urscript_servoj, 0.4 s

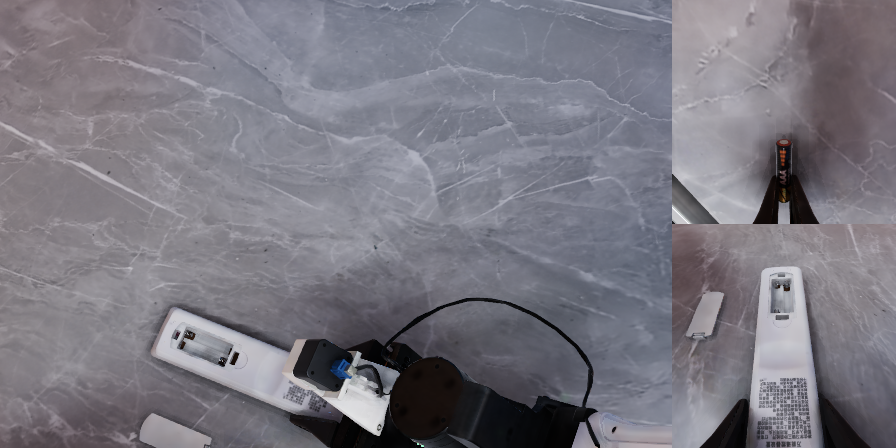R joints 48 101 24 41 -2 2, 247 -18 16, 51 63 -59, 76 -65 -4, 48. L joints -56 87 41 -51 -11 -116, 134 158 15, 11 19 -98, 86 -52 0, 9. Camera 150 -3 768, 30 -10 -95, -32 -95 0
servoj([0.8440, 1.7618, 0.4146, 0.7120, -0.0317, 0.0275]) # right
rq_move(124) # right
servoj([-0.9782, 1.5152, 0.7228, -0.8834, -0.1895, -2.0278]) # left
rq_move(230) # left

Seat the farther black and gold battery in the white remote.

rq_move(244) # right
servoj([-0.9794, 1.4767, 0.7618, -0.9601, -0.1872, -2.0294]) # left
rq_move(255) # left
